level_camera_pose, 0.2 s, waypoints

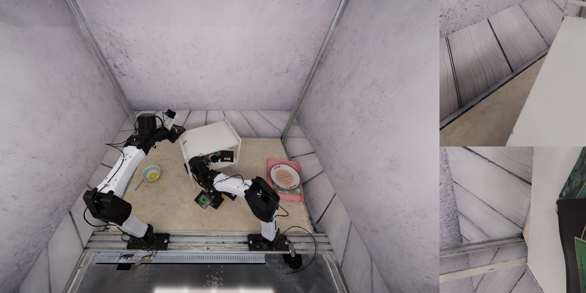R -147 678 515, -35 31 88, 12 95 -28, 51. L -201 521 581, 64 35 68, 73 0 -69, 12. Camera 893, 0 75 66, 100 0 0
R463670379465531588512595472051 L450630395564535568573500431012

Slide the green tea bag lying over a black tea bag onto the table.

R464679378466538586519592466050 L449638394563543564573494432012
